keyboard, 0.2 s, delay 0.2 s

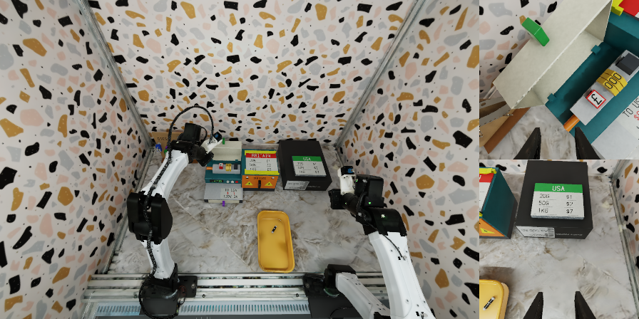R 370 653 372, 0 70 71, 100 -1 1, 30. L -128 692 587, 29 78 55, 67 25 -70, 33. Camera 905, 1 78 63, 100 -2 0

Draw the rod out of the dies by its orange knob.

R> x1 L> a7 f7 s2 k1 e8 l2
